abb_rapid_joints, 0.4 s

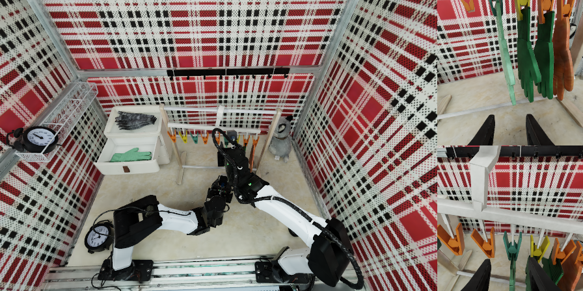R joints 41 78 61 7 33 5, 385 -92 327, 98 13 -14, 13 -99 -1, 41. L joints -66 113 56 52 -56 1, 319 -77 168, 98 -18 -6, -19 -98 -11, 32. Camera -122 -62 885, 67 1 -75, 1 -100 0
T_ROB_R: MoveAbsJ [41.2,77.7,61.2,7.2,33.0,5.1], vmax, fine, tool0;
T_ROB_R: g_MoveTo 41.0;
T_ROB_L: MoveAbsJ [-66.1,113.1,55.6,51.8,-55.8,1.5], vmax, fine, tool0;
T_ROB_L: g_MoveTo 31.6;

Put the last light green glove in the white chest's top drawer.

T_ROB_R: g_MoveTo 42.1;
T_ROB_L: MoveAbsJ [-66.7,116.6,58.7,57.9,-56.4,6.5], vmax, fine, tool0;
T_ROB_L: g_MoveTo 32.3;
